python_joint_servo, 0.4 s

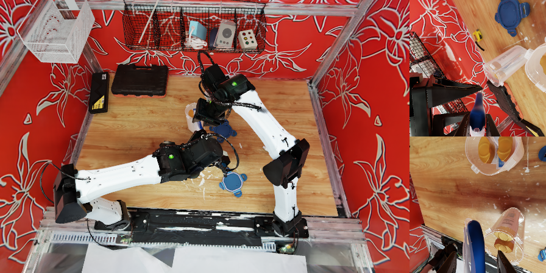R joints 39 117 127 -80 -20 44, 320 18 231, 5 48 -88, -3 -88 -48, 43. L joints -68 84 71 -33 -49 77, 260 8 245, 87 -13 -48, -37 47 -80, 15. Camera -112 -10 908, 48 1 -88, 4 -100 1
right.servo_j([0.675, 2.044, 2.213, -1.394, -0.354, 0.769])
right.gripper.move(0.043)
left.servo_j([-1.194, 1.469, 1.240, -0.574, -0.847, 1.344])
left.gripper.move(0.015)

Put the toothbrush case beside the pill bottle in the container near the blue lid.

right.servo_j([0.646, 2.032, 2.305, -1.503, -0.352, 0.685])
left.servo_j([-1.249, 1.508, 1.384, -0.814, -0.819, 1.116])
left.gripper.move(0.000)
